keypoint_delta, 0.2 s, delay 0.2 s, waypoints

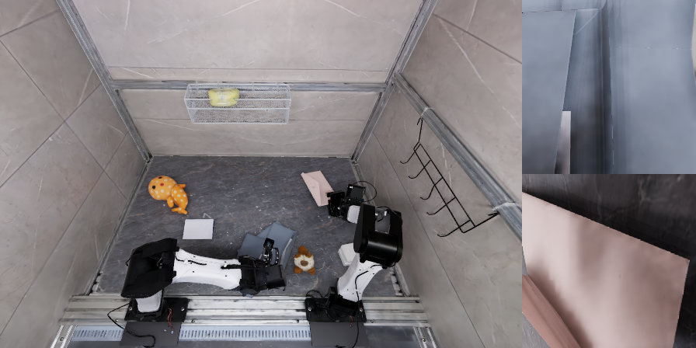R 321 848 574, -19 66 73, 16 75 -64, 54. L 19 846 275, 19 82 54, 93 2 -36, 0. Camera 894, 1 76 65, 100 -1 0

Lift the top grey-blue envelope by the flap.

R510480470500496503500504497 L486450498503482524513478524
